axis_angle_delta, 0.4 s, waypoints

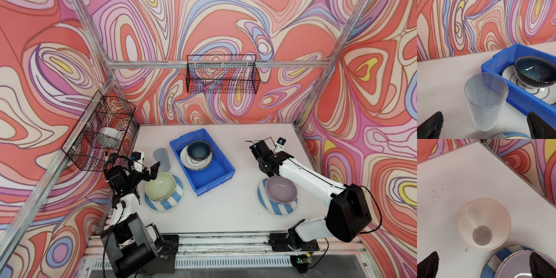R 333 -259 176, 59 -50 -63, -62 -79 5, 89. L 325 351 179, 91 -33 -25, -34 -94 4, 90. Camera -128 66 890, 64 0 -77, -1 -100 -1

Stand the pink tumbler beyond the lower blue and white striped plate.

right position: 0.0 -0.5 3.7; rotation: -0.30 -0.88 -0.36 4.4; gripper: 9.0
left position: 0.0 -0.1 0.1; rotation: 0.45 -0.40 -0.80 0.4; gripper: 9.0
